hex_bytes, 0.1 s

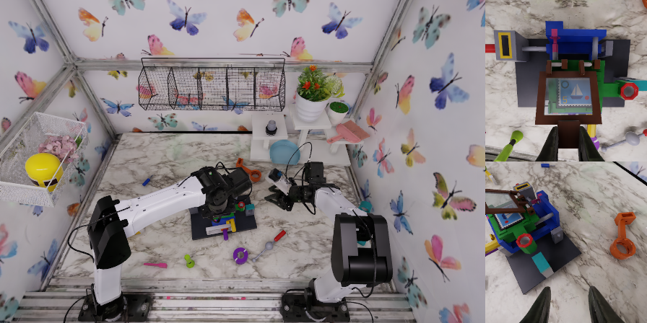R 109 750 464, -74 58 34, 42 0 91, 37. L -72 727 387, -6 96 29, 98 0 21, 21. Camera 881, 1 77 63, 100 -1 0

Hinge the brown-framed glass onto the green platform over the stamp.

8008008008008008009D58068127FF8087FB805FF4
